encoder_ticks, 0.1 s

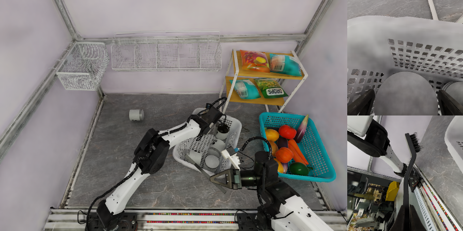R joints 21 34 13 -2 -66 47, 115 -96 189, 2 99 -14, 37 -14 -92, 8. L joints -49 142 121 -33 -22 -26, 452 -113 65, 63 -17 -76, -27 -96 -1, 85. Camera -120 39 852, 63 2 -78, 1 -100 -2
2289,2438,2197,2025,1294,2581,8,1490,3660,3425,1670,1797,1750,85

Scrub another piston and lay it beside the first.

2289,2438,2197,2025,1294,2581,0,1491,3657,3423,1672,1797,1755,84
